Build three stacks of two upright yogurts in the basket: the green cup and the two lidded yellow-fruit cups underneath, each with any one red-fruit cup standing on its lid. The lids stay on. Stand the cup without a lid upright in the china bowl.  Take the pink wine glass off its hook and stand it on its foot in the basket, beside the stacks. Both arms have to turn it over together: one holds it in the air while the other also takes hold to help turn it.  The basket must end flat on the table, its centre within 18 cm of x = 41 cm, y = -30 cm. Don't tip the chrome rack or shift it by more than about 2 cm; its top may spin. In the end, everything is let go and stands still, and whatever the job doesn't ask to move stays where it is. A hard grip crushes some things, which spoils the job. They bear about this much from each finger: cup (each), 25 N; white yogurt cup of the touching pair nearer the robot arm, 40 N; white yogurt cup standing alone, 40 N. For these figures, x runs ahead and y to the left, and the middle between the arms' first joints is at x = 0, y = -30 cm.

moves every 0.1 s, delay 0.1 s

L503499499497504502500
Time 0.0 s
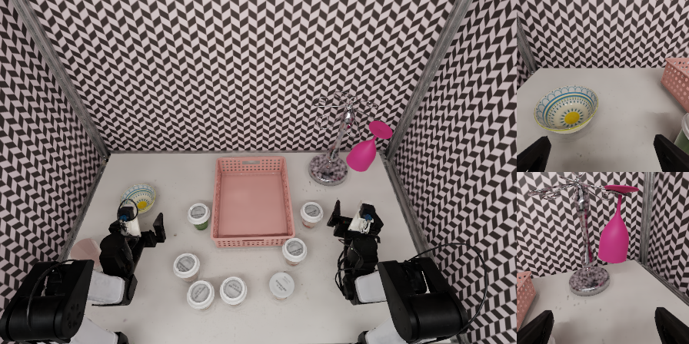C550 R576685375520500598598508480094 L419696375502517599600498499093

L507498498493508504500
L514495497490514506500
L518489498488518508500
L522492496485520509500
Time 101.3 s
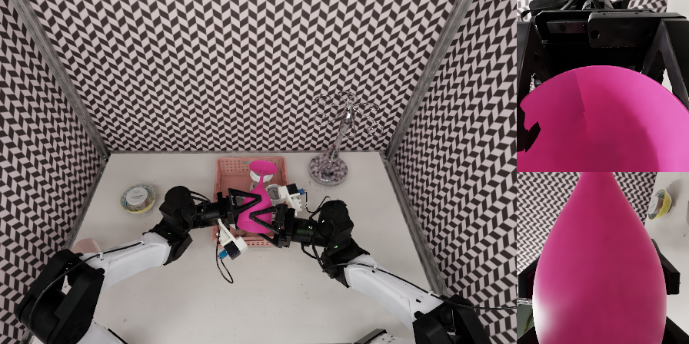C550 R500657344402501520504599515082 L506655354598495517503599515077

R499494497471499506500 L499506500470498507500
R499494497472499506500 L498506499472498506500
R500495497474499505500 L498506498473498506500
R500496497481499504500 L498504497481498504500
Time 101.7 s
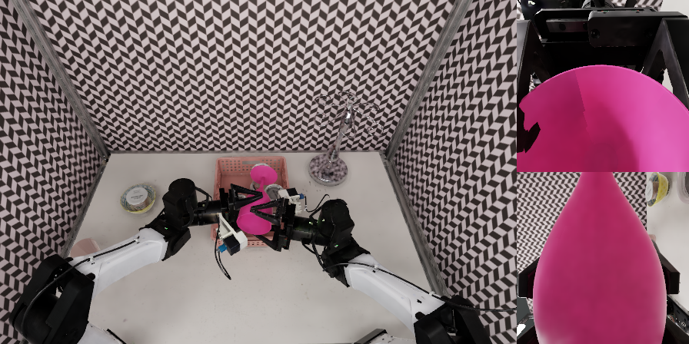C550 R500656345402500521497599485082 L507657355598507517496599486077

R500496496488499502500 L498501497488499503500
R499496496494499501500 L498499497494499502500
R499496496497499501500 L498497497497499501500
R499496495 L498497497
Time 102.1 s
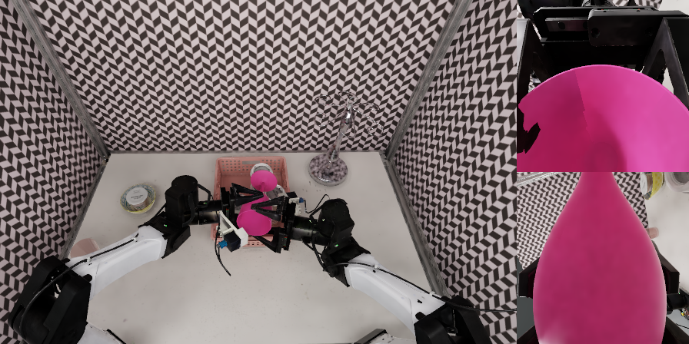C550 R500655345402501522495597477082 L507658355598510517494597477077

R499496495 L498497497
R500497496 L498497497
R500498497 L499497498
R500499498
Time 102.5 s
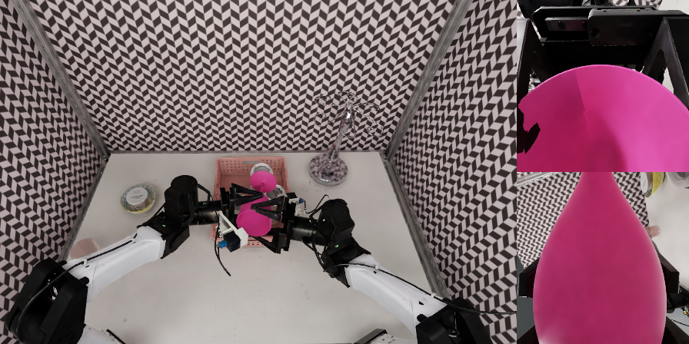C550 R500655344402500522495597475082 L506657354598511517493597476077

hold
hold
hold
R500500499500499500514
R500500499500499500512 L500500500
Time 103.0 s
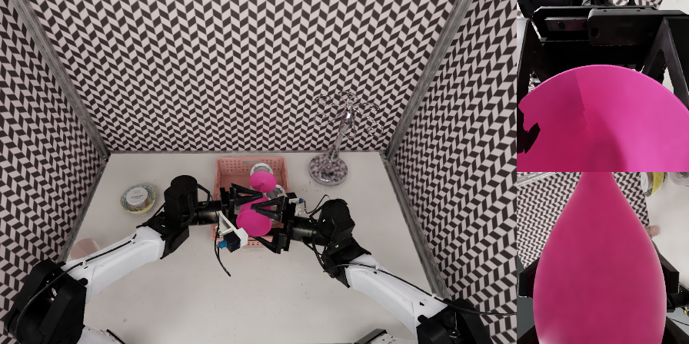C550 R500655344402500521495597475086 L506658354598512518493597475077

R501500500500500500508
R501500502 L500497498
R515500500 L487497501
R528500498 L475497503
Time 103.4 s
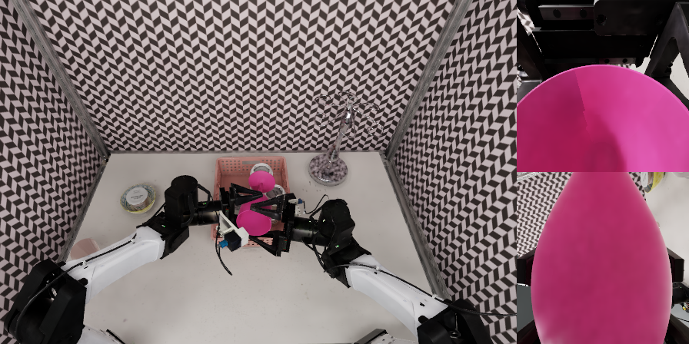C550 R500654343402500519495597475094 L506658355597512519493596475077

R538502496505501496500 L466495507497499497500
R540508496508500493500 L464494510493497496500
R531514497512498488500 L473494513487495494500
R524518499515496485500 L481492517483493493500
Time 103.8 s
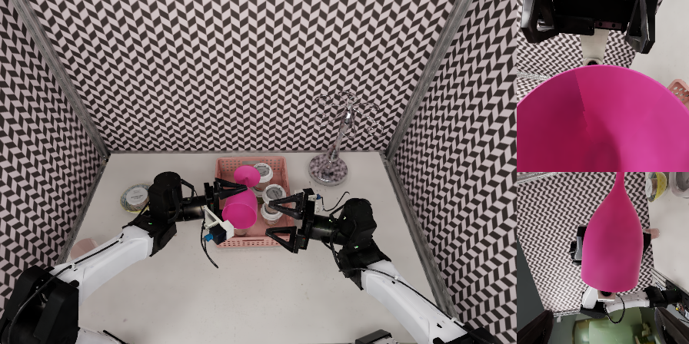C550 R513651343403501522498599486094 L495656360596510525498595470077

R519515503518496484500 L487490521481491491500
R518512504520496484500 L489487526481489490500
R518514506521497483500 L491485533481487490500
R518516507520497483500 L492485538481486490500
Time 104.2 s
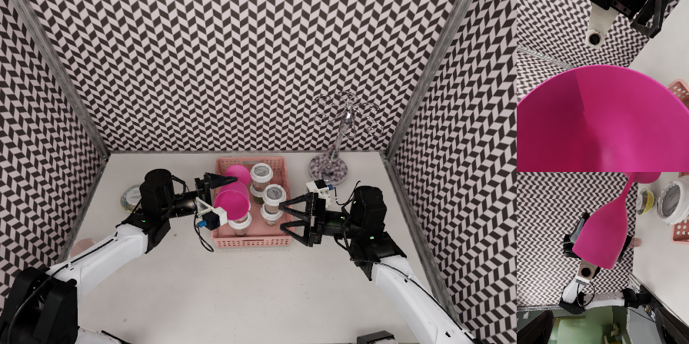C550 R518650344403511521513599509094 L491654366594509532508588452077

R518518509519497483500 L493490542480485490500
R519519510519497483500 L493496542479484490500
R519519510519497483500 L494500544479484490500
R519517511519497483500 L494502545479484490500
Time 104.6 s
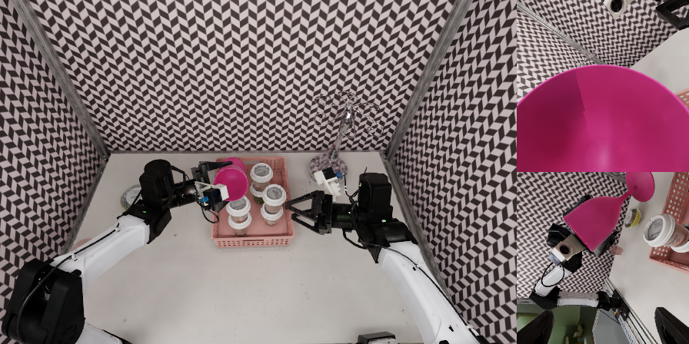C550 R523651348405520524526592529094 L490652375590508542521577440077

R520516513520497483500 L494505546479484490500
R521515515520498483500 L494508546478484490500
R522516516520499482500 L495511546478484490500
R522515517519499482500 L495512546478483490500
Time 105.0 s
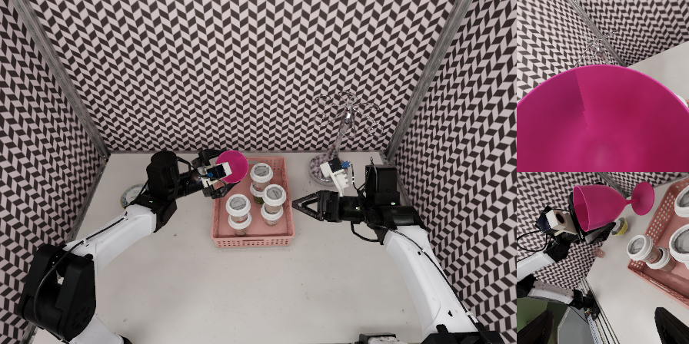C550 R530651353408529528540575552094 L489654389583511555539560430077

R521515517519499482500 L495515546478483491500
R522514518520498483500 L495516545478483491500
R522515518519498483500 L496519544478484491500
R522515518519499483500 L497521542478484491500
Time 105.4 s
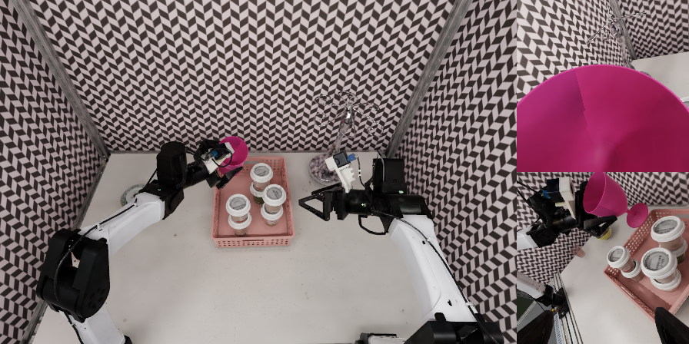C550 R536651358413536535549554569094 L488657401574517565554541427077

R521515518520499483500 L497525541478484491500
R520515517519499484500 L498525539479484491500
R516513514513500488500 L498520529484488493500
R515511514512500489500 L499519525486490494500
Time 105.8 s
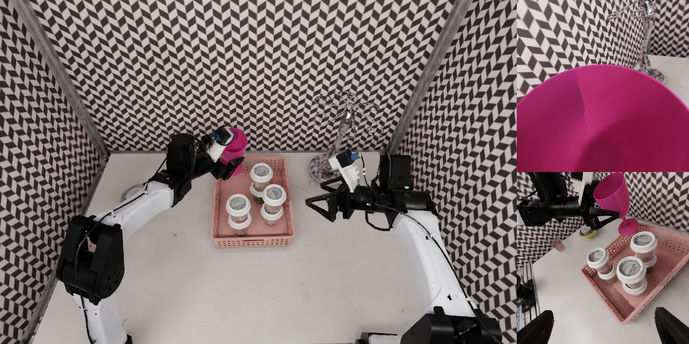C550 R540653362418540541554531578094 L487663412565526571568522430077

R514510514511500490500 L499517523488491494500
R514509514511500490500 L500515524489491494500
R513509513509501492500 L500515521490492495500
R511509512507501493500 L501514517491493496500
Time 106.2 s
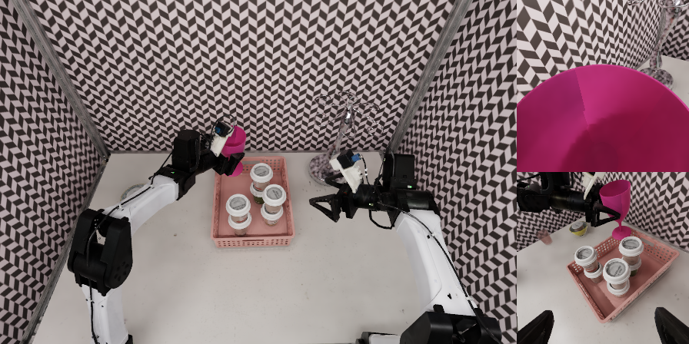C550 R543653364421541545555517582094 L486666417561530573574512434077

R510510511506501494500 L501512515492495497500
R509510510505501494500 L501511514494495497500
R510511509504501495500 L501511514494496497500
R510512509503501495500 L501512514494496497500
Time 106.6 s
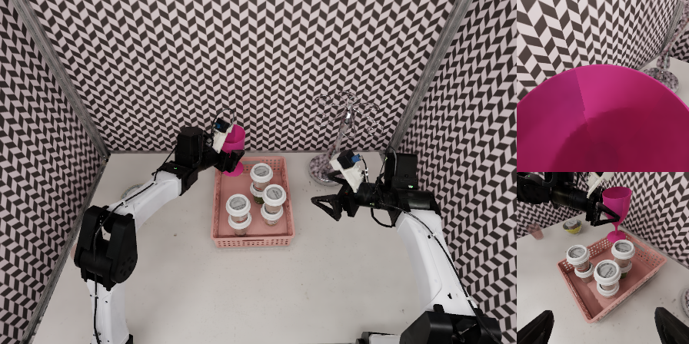C550 R544653366423541548555505583094 L486668420558534574578504438077

R510512509503502495500 L502512514494496497500
R508512508501502497500 L502510511496497498500
R507513506 L502508508497498499500
R506513505498502499500 L501507507
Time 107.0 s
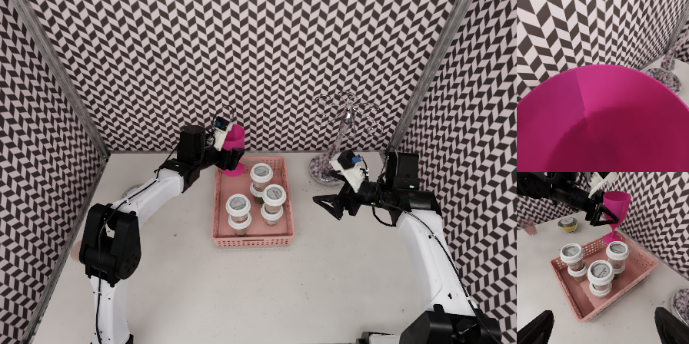C550 R546652368424541550555499584094 L486670422556537574580500440077

R505514504497502499500 L502505507
R505514503496502500500 L502505507
R505515503495502500500 L502505507
R504514502495502500500 L502505506
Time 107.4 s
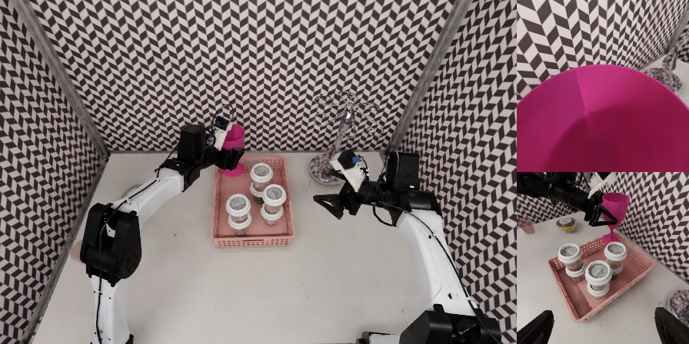C550 R546653368425541551555498583094 L486671423556537574580499440077

R503511502496501500500 L501502503
R501507501 L501498502
R501503500 L501496501
L501496501
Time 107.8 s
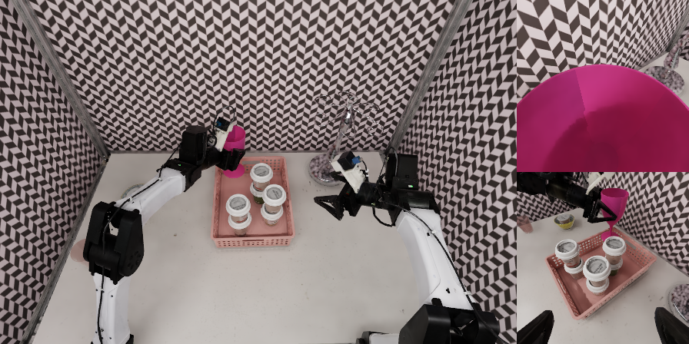C550 R547655369425543551556500583094 L486672424555538574580499441077

L500497501
L500498501
L500498501
hold
L500510500503500499500
L501521500504500497500
L500538499503500498500
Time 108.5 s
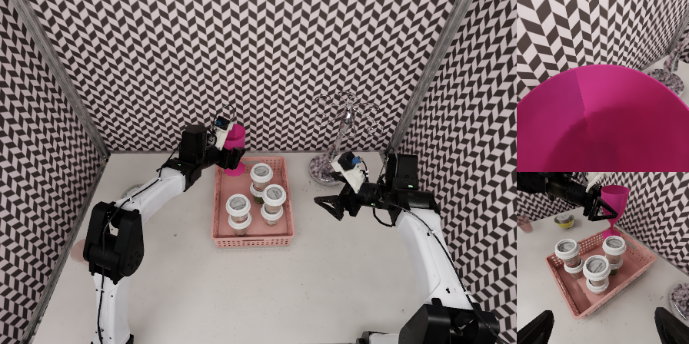C550 R547656369425543551556500583094 L486672424556534576580500441077

L500548498
L500545499
L500530499
L499522498
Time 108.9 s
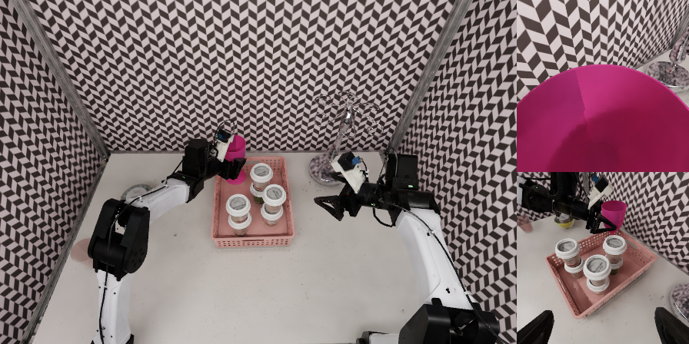C550 R547656369425543550556501583094 L486685424556535575580499441077

L500518498
L499522497
L499526496
L499526495
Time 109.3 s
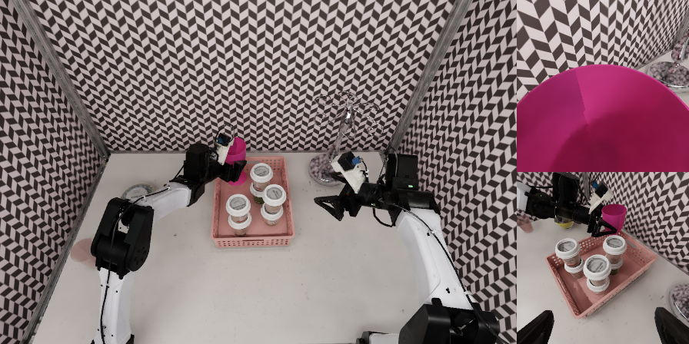C550 R547656369425543550556501583094 L487687425556531576581500441077

L499523495
L499521495
L499521495
L499521495
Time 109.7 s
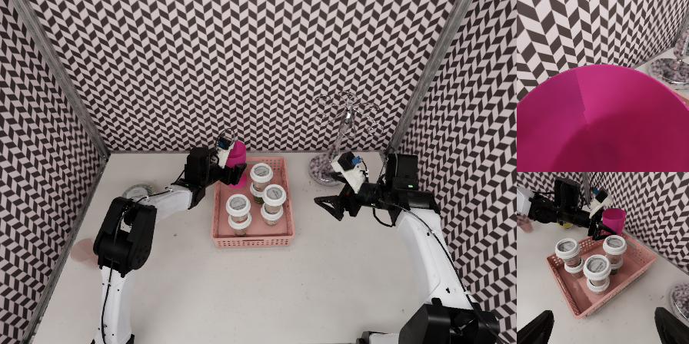C550 R547656369425543550556501583094 L487690425556531577581500441077

L499521495497500501500
L498521495497500501500
L498519495497500501500
L498518495497500501500
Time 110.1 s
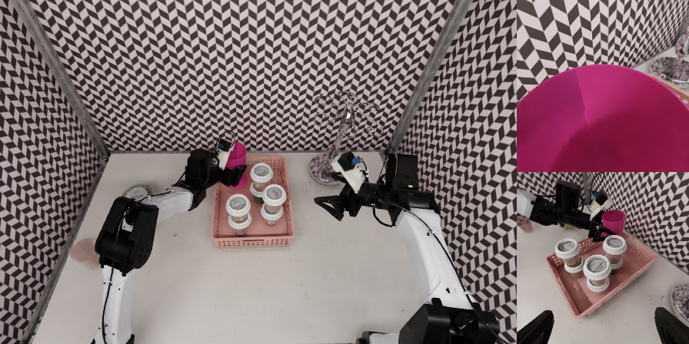C550 R547656369425543550556501583094 L487692425556531577581501441077

L498517494497500501500
L498516494497500501500
L498516494496500501500
L498515494496500501500
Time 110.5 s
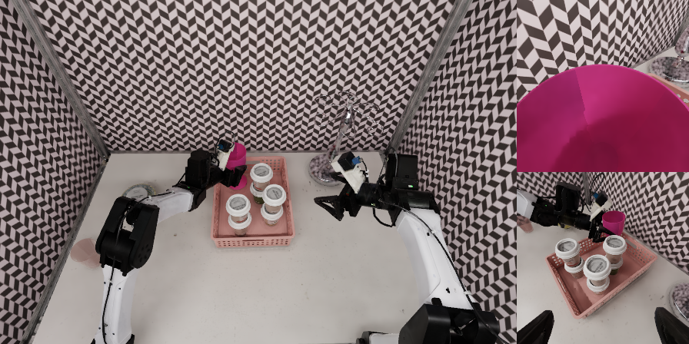C550 R547656369425543550556501583094 L487693425556531577581500441077

L498513495497500501500
L499509497
L500504499
hold
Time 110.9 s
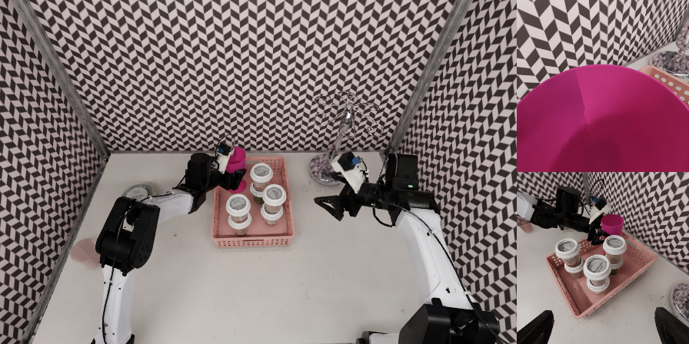C550 R547656368425543550556501583094 L486695424556533576581500441077

hold
hold
L500501500499500500516
L500501500499500500516
L500501500499500500511
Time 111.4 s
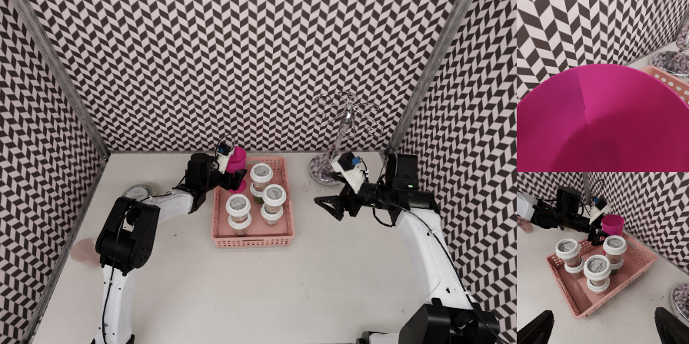C550 R547656368425543550556501583094 L486695424556533576581500441092

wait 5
L495498494
L491496487
L484491476
L478478469
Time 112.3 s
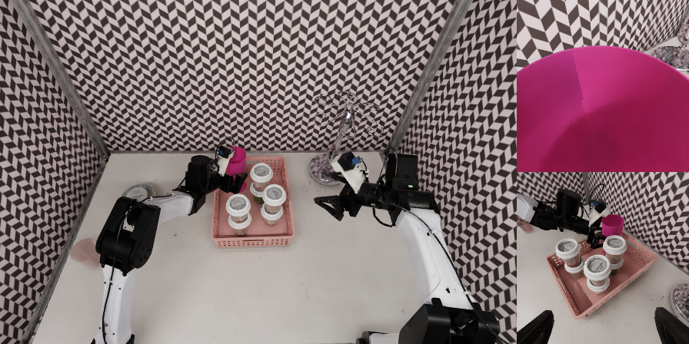C550 R547656368425543550556501583094 L485700420556536575581499441092

L473461466503500499500
L471451467505501498500
L474446469506501498500
L478448470506502499500
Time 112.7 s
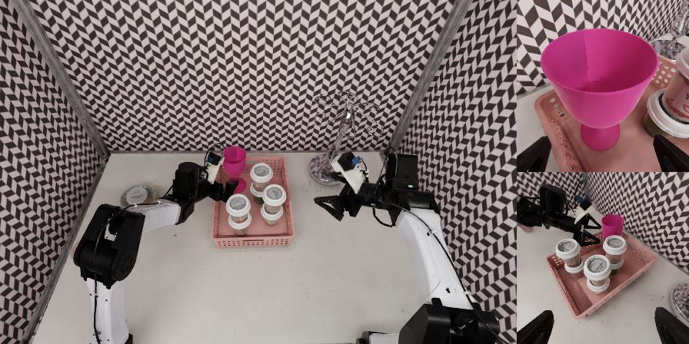C550 R547656368425543550556501583094 L476692410555536575581497442092

L483456474504502500500
L486465477502502500500
L491477483
L494486488
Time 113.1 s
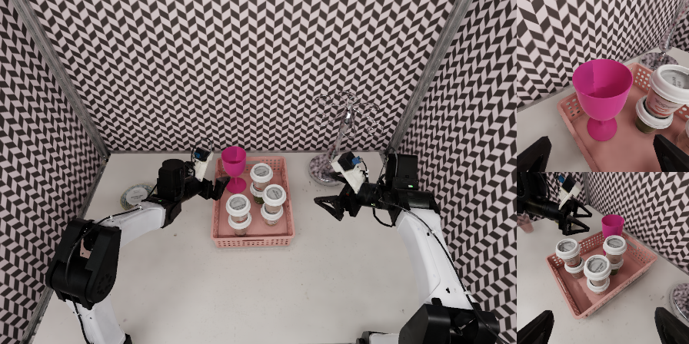C550 R547656368425543550556501583094 L472682405555533576581498442092

L497492491
L497492492
L497491493
L497489494
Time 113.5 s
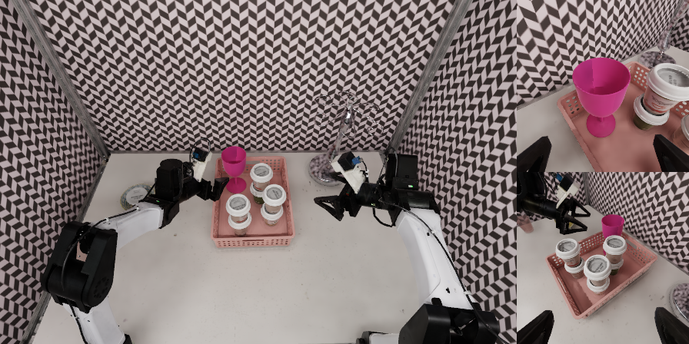C550 R547656368425543550556501583094 L472682404556535575581497441092

L497488495503501501500
L498489497503501500500
L499495498
hold
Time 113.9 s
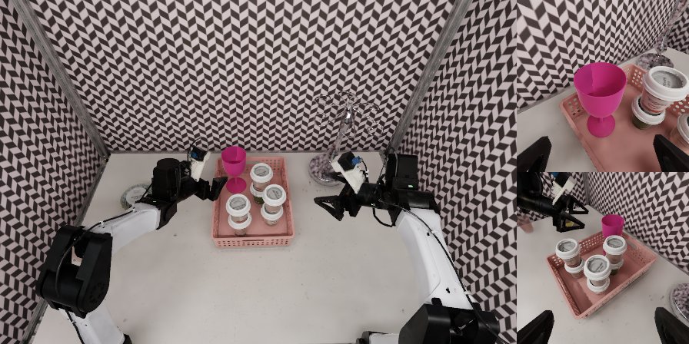C550 R547656368425543550556501583094 L471679402556533576580499440092

L500502501
hold
hold
hold
